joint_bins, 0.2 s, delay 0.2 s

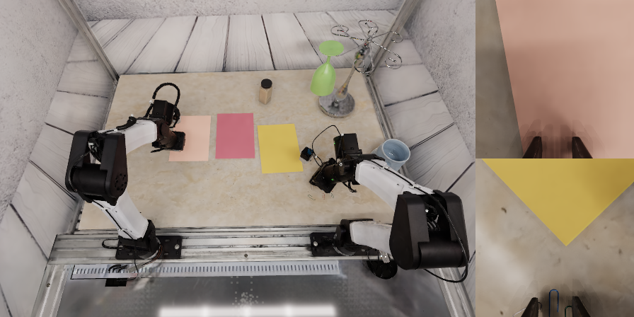R joints 2 72 28 -33 -17 -44, 217 -247 20, 24 30 -92, 75 -66 -2, 29. L joints -8 103 58 -25 0 0, 372 252 15, 33 -4 -94, -14 -99 0, 23. Camera -122 9 825, 47 1 -88, -1 -100 -2

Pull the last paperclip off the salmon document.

129 128 129 126 129 129 77 128 128 128 128 128 128 60
